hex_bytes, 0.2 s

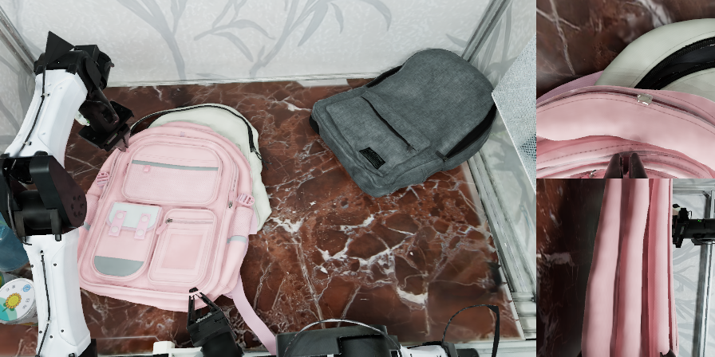R -147 725 141, -47 13 87, -7 -99 11, 40. L -349 701 479, 4 100 1, 53 -3 85, 5. Camera 789, -2 87 48, 100 2 0

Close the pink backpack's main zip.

800800800800800800FE77FE7F57FD8077FE80DFFF
